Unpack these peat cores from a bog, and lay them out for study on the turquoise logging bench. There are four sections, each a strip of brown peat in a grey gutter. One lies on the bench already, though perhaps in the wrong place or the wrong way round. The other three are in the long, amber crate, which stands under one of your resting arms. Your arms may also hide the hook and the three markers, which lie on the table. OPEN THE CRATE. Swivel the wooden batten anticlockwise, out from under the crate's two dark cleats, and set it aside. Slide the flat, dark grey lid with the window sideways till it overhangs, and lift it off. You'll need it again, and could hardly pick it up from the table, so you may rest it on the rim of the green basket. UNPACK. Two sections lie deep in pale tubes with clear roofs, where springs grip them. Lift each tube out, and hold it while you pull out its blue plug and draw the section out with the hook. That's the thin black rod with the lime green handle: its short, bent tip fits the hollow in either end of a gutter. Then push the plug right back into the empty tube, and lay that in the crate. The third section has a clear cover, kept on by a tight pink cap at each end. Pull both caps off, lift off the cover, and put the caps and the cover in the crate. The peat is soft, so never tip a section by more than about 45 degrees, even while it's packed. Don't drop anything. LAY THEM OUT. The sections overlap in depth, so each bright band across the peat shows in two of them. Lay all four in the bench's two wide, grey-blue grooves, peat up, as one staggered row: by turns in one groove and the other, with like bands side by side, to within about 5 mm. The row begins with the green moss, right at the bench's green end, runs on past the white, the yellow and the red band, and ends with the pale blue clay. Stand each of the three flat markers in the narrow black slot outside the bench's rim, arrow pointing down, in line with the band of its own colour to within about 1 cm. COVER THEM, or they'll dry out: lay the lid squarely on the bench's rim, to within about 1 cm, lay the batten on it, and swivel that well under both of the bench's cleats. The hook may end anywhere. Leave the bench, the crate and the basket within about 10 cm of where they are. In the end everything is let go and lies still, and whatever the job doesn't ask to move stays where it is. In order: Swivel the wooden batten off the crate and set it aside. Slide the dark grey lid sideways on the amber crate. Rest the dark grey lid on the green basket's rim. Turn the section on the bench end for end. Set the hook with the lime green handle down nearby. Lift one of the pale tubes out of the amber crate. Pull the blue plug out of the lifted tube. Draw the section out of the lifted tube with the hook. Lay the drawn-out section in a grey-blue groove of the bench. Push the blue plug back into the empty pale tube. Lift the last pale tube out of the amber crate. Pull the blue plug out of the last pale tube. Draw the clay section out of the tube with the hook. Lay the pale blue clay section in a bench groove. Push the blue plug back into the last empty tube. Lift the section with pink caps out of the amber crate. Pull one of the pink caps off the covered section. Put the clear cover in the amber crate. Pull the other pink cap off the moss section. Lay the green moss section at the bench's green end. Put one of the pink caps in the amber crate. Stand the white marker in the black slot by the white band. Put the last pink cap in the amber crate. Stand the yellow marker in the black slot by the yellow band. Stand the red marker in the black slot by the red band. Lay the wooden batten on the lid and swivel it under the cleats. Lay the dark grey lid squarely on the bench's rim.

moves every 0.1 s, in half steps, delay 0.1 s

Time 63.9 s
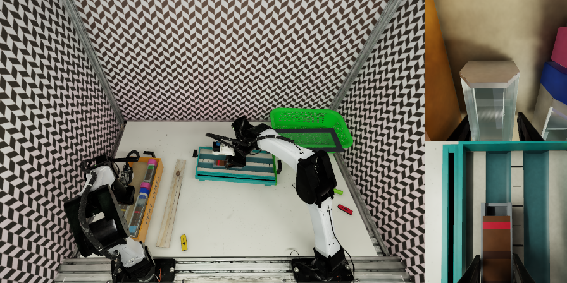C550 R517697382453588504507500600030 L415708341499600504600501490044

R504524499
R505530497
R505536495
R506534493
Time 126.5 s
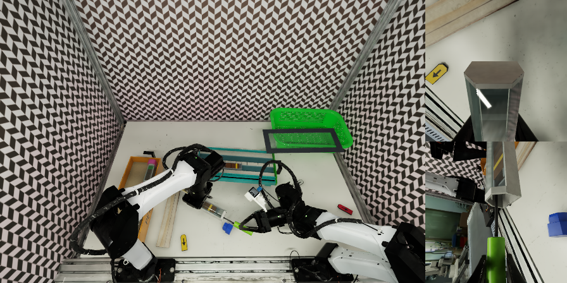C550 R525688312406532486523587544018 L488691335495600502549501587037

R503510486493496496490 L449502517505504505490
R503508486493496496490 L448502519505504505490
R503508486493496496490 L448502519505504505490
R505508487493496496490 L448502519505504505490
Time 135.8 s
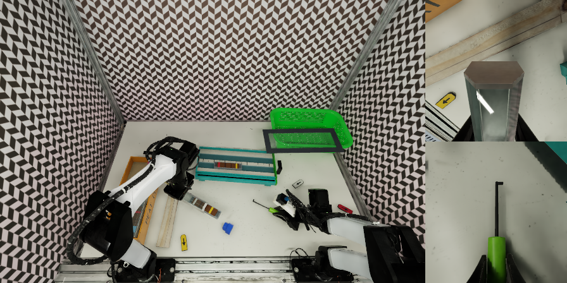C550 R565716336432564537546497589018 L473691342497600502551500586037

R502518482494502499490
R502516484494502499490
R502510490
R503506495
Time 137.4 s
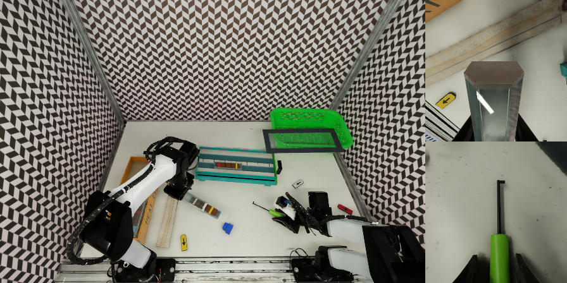C550 R565718334433565536546499589036 L473691342497600502551500586037

R499470504
R498456508
R497444512
R488440509
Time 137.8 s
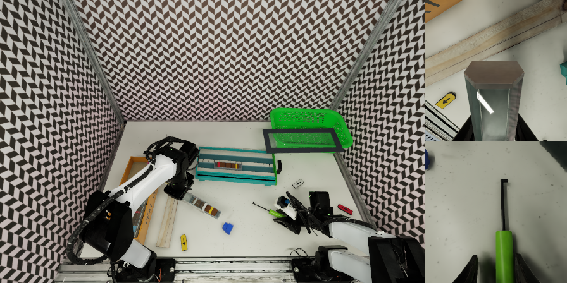C550 R566716332434567534547500589036 L473691342497600502551500586037

R479444503500500498500
R460438497497500495500
R444426493494502492500
R424410492493508488508
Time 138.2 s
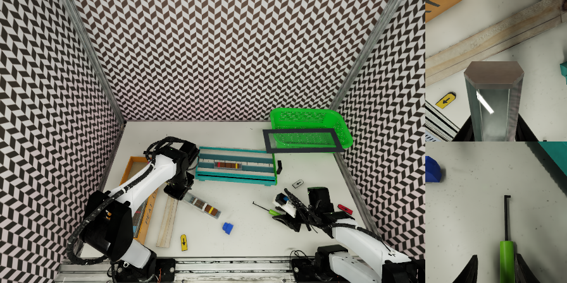C550 R562708331435568533544498590036 L473691342497600502551500586037

R412404490489514485508
R404408490488518483508
R405414494488526483500
R416430501490528483500
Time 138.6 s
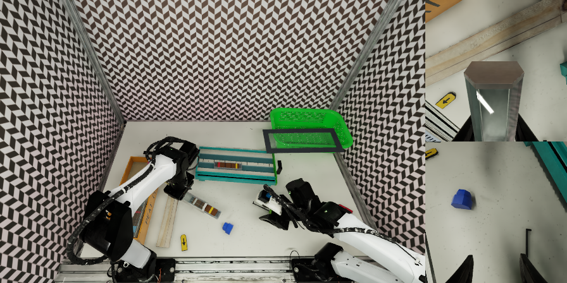C550 R545693327439574527538498593046 L473691342497600502551500586037

R425442503493528486500
R433444505496524491500
R451448507500520498500
R443450507500516500500
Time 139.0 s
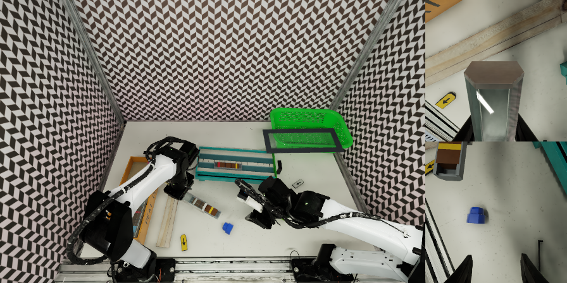C550 R532688325450583525543499590047 L473691342497600502551500586037

R434454501499514498500
R412448498499510498500
R430452500500508500500
R436460503500508500500
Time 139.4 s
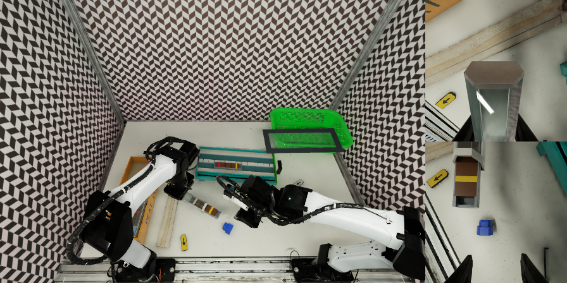C550 R521683324456587524546499589047 L473691342497600502551500586037

R438468502500508500500
R430470500500506500500
R434472499500506502500
R446470502501506504500
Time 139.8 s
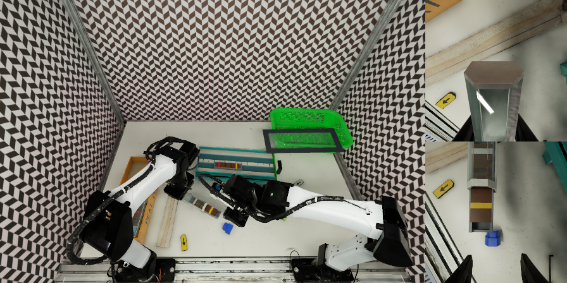C550 R514682324461589522547499588047 L473691342497600502551500586037

R454476504503504505500
R462482505503504507500
R466486506503502507500
R466486506504502509500
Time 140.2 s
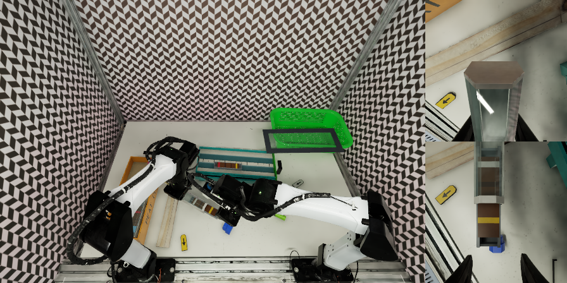C550 R509683324463591522548498587047 L473691342497600502551500586037

R463484508504502509500
R461482507504502511500
R459480507506502512500
R464478506506502512500
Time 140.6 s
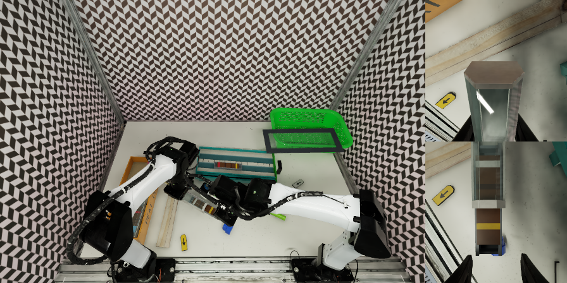C550 R508685324466591521549498587047 L473691342497600502551500586037

R466474504505500514500
R470472507505500514500
R470470505507500514500
R470470505507500514500
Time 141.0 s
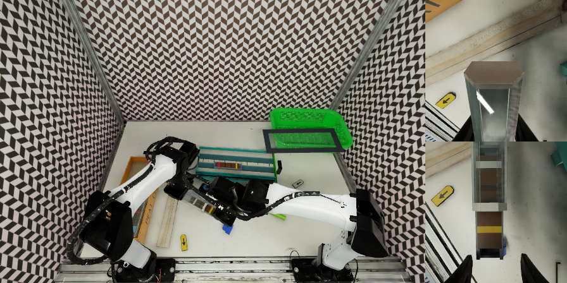C550 R507685324466592521549498587047 L473691342497600502551500586037

R470470505507500514500
R474474506505500514500
R483482504504502509500
R491490502501502506500
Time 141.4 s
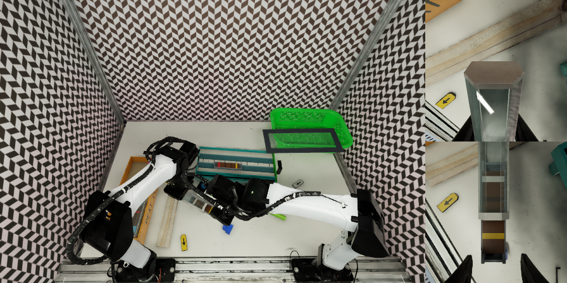C550 R504683325462590523549498587047 L473691342497600502551500586037

R496494501
R498496500
hold
hold
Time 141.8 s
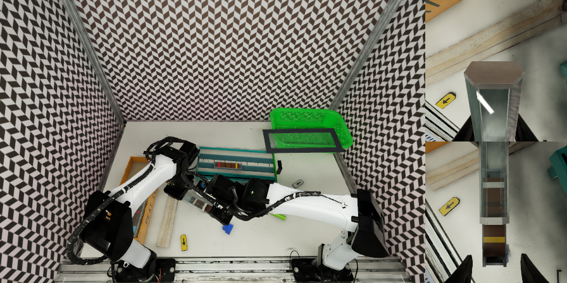C550 R503682325461589523550499587047 L473691342497600502551500586037

hold
R494506501
R487514503502498500500
R482522506
R480530508
R484534507
R486532505
